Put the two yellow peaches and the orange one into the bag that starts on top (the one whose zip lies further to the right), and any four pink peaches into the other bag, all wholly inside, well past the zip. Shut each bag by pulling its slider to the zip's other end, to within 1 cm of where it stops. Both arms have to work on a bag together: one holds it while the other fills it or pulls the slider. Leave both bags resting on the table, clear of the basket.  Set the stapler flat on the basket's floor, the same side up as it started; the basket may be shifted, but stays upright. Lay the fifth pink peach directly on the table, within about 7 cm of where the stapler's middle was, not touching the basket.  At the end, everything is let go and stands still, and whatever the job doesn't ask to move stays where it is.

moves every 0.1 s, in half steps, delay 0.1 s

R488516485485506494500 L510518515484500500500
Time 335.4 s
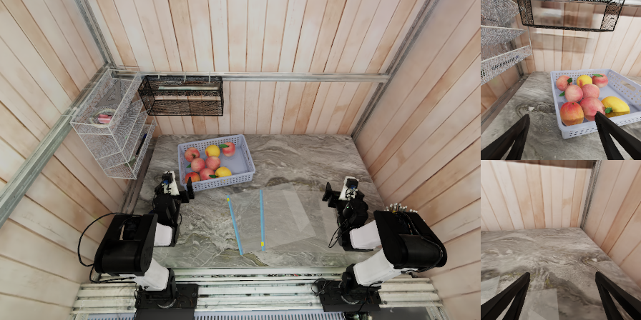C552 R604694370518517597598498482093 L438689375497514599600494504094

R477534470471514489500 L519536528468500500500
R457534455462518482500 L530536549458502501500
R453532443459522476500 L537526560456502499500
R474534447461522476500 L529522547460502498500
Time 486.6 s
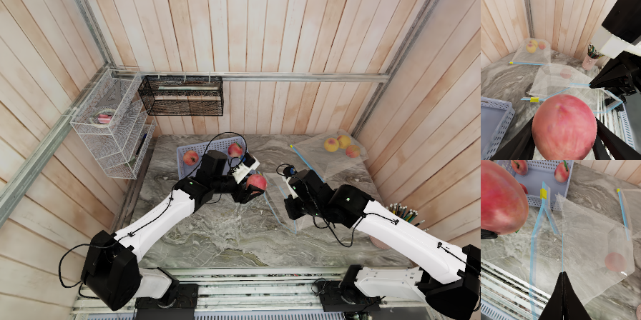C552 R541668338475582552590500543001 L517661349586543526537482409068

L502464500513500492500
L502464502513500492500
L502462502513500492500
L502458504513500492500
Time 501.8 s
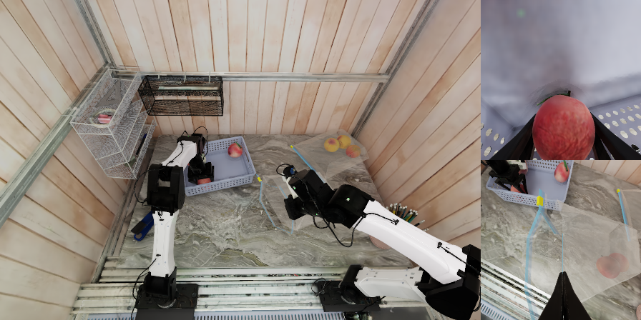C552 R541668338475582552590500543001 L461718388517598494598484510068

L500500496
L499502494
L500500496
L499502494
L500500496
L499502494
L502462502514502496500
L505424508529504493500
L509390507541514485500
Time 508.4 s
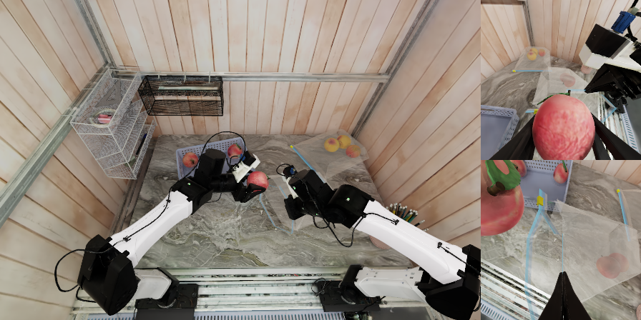C552 R541668338475582552590500543001 L517656349588539528535487407068

L552514476502488500500
L565516469502488500500
L559532469504490498500
L548542479506492495500
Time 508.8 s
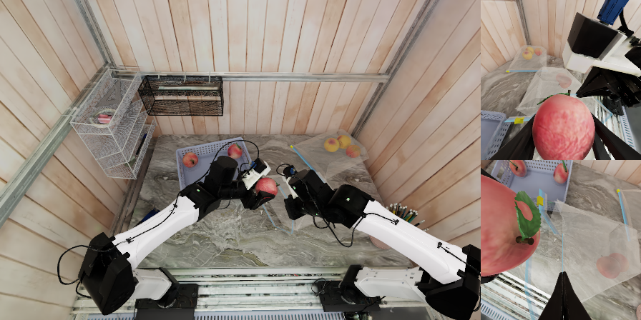C552 R541668338475582552590500543001 L527658342587540528535488407068

L535542488504494496500
L523554493502494496500
L516556496504496496500
L510562497
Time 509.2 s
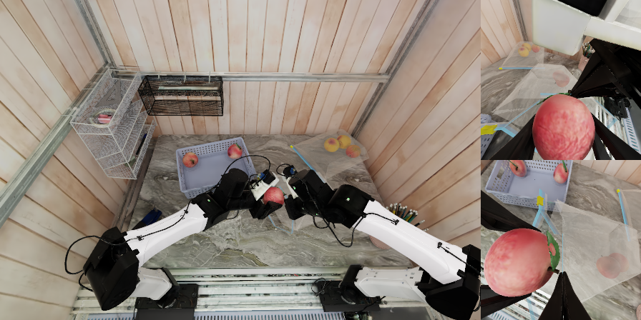C552 R541668338475582552590500543001 L531668339586541529537489408068

L510544499502498496500
L516530500500498498500
L520518502500500500500
L522522498498500502500
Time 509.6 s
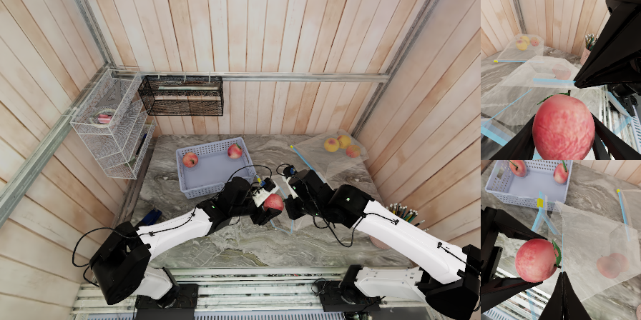C552 R541668338475582552590500543001 L532676338585544529537488408068

L518522500498500502500
L516512502500500502500
L517504504
L517500504502500500500
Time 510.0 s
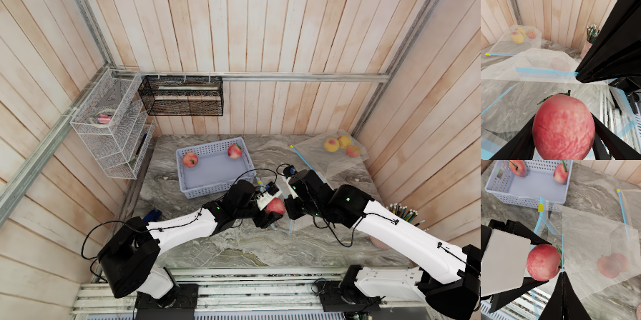C552 R541668338475582552590500543001 L534682338584548527537487408068

L517502504
L515502504500500500500
L513502505
L511496505
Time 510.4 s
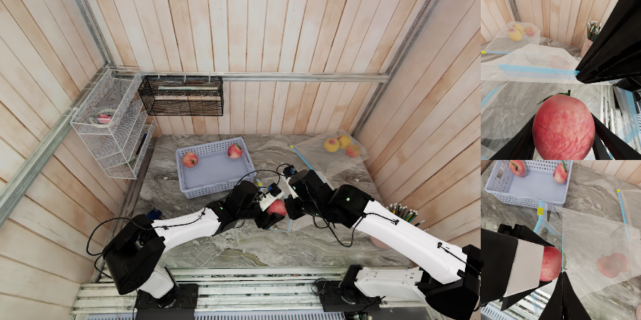C552 R541668338475582552590500543001 L536683338583549526536487408068

L506496503
L506494503
L506494503
L506494503
L506494503
L504494504
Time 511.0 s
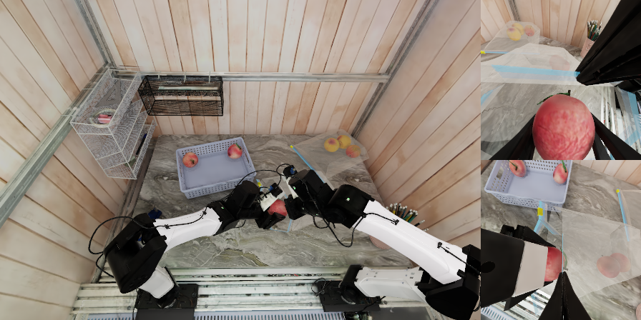C552 R541668338475582552590500543001 L536684338583550526536487408068

L504494504
L502494504
L502494504
L500496502
